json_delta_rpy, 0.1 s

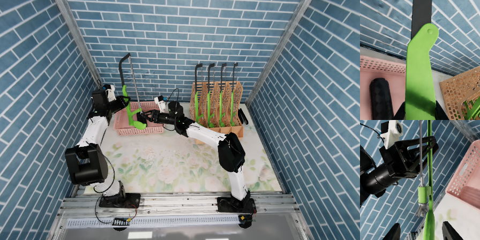R 365 204 268, 22 97 -13, 54 -24 -81, 50. L 471 327 273, 87 -35 -36, -5 -77 64, 28. Camera -148 34 882, 63 -2 -78, 3 -100 5

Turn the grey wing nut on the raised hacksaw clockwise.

{"right": {"position": {"x": 1.1, "y": 4.7, "z": 0.8}, "rotation": {"roll": -2.2, "pitch": -0.9, "yaw": -1.3}, "grip": 0.53}, "left": {"position": {"x": -2.0, "y": 1.0, "z": 1.8}, "rotation": {"roll": 1.9, "pitch": 0.8, "yaw": 1.4}, "grip": 0.00}}
